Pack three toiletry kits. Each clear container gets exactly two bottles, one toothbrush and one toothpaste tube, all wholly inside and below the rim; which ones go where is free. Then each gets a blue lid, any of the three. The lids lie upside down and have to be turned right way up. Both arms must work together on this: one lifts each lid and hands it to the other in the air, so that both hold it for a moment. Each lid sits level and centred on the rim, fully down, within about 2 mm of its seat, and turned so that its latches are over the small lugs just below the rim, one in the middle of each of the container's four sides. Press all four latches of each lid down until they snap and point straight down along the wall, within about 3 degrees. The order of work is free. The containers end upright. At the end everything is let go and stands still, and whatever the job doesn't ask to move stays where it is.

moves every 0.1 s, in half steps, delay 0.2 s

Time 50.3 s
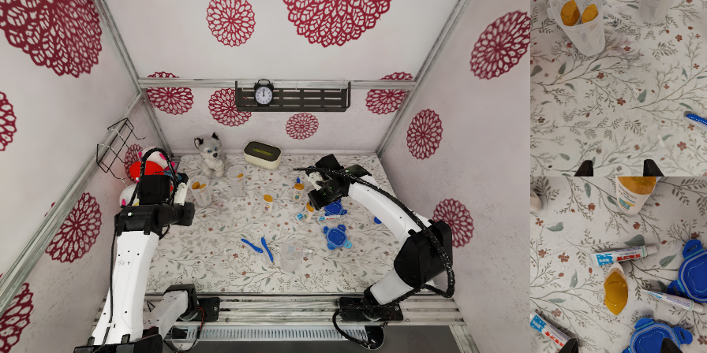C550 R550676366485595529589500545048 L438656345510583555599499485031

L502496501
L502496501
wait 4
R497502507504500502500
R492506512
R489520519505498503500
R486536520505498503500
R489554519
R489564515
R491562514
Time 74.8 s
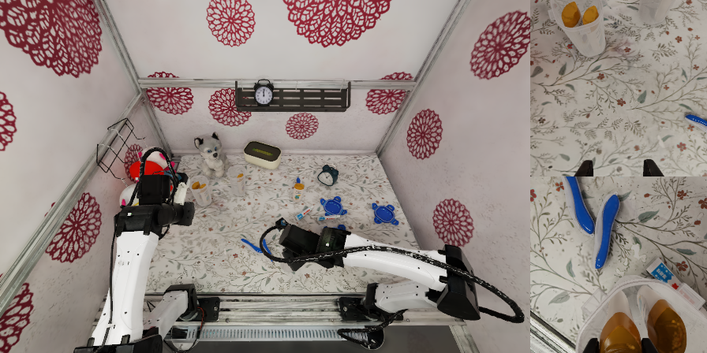C550 R522685320473591531580503560023 L438656345509583555599499485031

hold
R500500500500500500514 L500500500500500500517
R500500500500500500509 L500500500500500500517
L500500500500502500510
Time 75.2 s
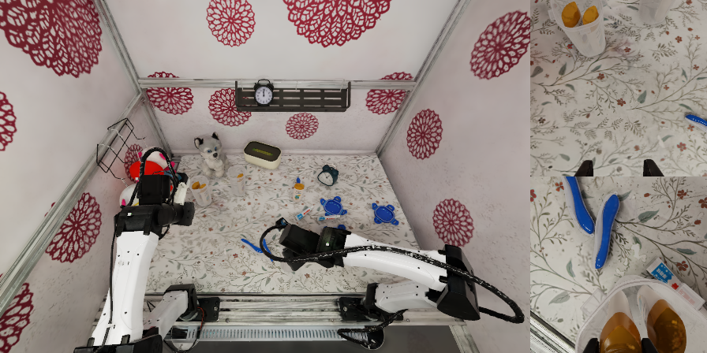C550 R522685320473591531580504560025 L438656345509583555599499485035

R503502499 L502500501
R506498496498500495500 L515494509503514499500
R511494494498500495500 L530486521503524499500
R512478493497498492500 L561474544505544498500
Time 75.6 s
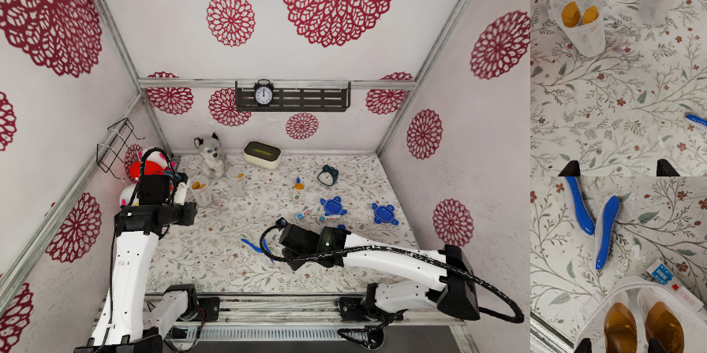C550 R521684320473591531580504560032 L438656345510583555599499485048

R512464493497498492500 L587462565511560496500
R515444505498500495500 L615466585510574493500
R524440514500502496500 L632472595508582493500
R548442538501508498500 L646488599506582492500
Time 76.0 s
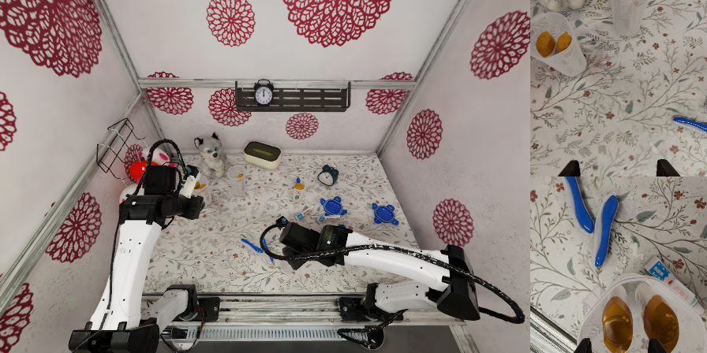C550 R522681320474592530580503560032 L447652351521582554594499466048

R568444556503512499500 L651498597506580492500
R598446573506518501500 L653514589504574491500
R616446579508522502500 L652526587502570490500
R632450571509526500500 L650536580503566488500
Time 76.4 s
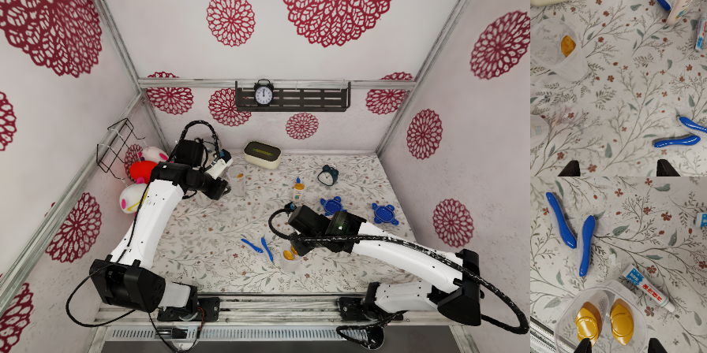C550 R529672329475591534585504552032 L468652368541581541573497432048

R641452562510526498500 L650542577504562486500
R646452542512528497500 L651550569505560485500
R649452530512528497500 L654552563508558484500
R635456513512528497500 L653560554508556484500
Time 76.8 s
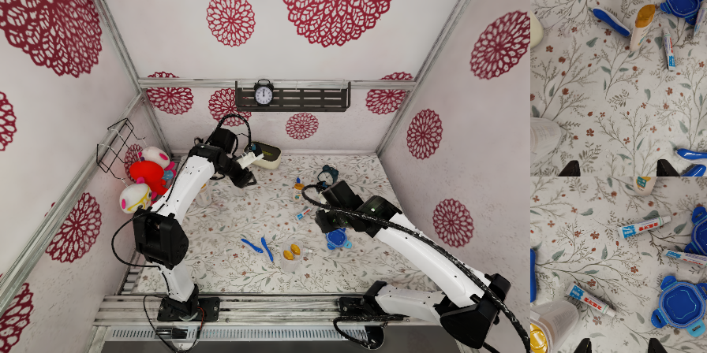C550 R552664343482588545595503533032 L492660383554580525548495412048

R620462503511526496500 L652564547509552482500
R582472494506516496500 L634564534508546484500
R556478493505510498500 L615564523505538485500
R525486494 L582548510503528488500
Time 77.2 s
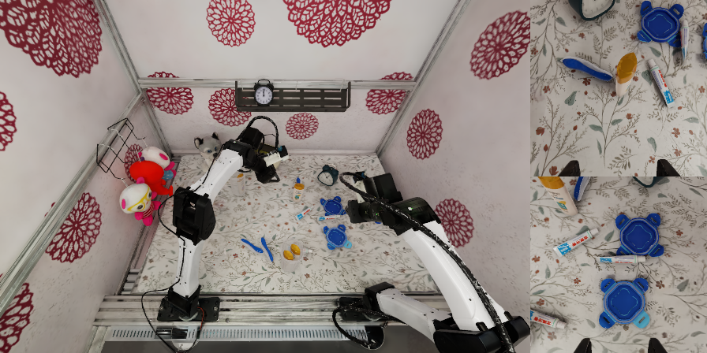C550 R576658347494584554599501511032 L516670393564576513524497403048

R506490496502500501500 L557534505500520491500
R495494496 L531518499499512493500
R495494497 L517510497498508495500
R495494497 L509512491495508496500
